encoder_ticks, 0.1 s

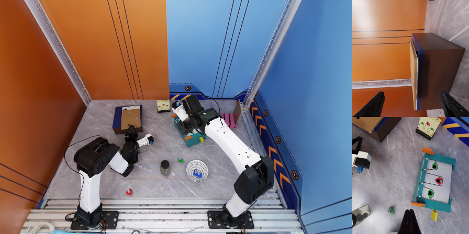R joints 30 94 92 -54 -1 -12, 365 -97 234, 50 29 -82, 63 -77 11, 0. L joints -28 119 34 81 -37 88, 431 190 91, 99 15 -5, -5 1 -100, 76. Camera -134 -58 879, 65 0 -76, 0 -100 0
2384,3113,3094,1436,2037,1911,0,1729,3398,2432,2971,1631,3054,76

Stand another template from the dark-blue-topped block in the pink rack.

2384,3113,3094,1436,2037,1911,0,1736,3405,2448,2958,1636,3054,76
